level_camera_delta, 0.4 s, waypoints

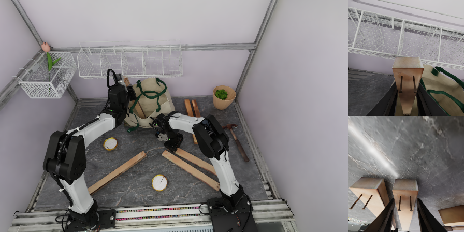R 22 832 446, 13 99 -8, 51 0 86, 45. L -234 569 663, -5 15 99, 98 -18 8, 32. Camera 855, 1 77 64, 100 -2 0

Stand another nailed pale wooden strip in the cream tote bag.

R502505497499501500501 L500500500500500500468
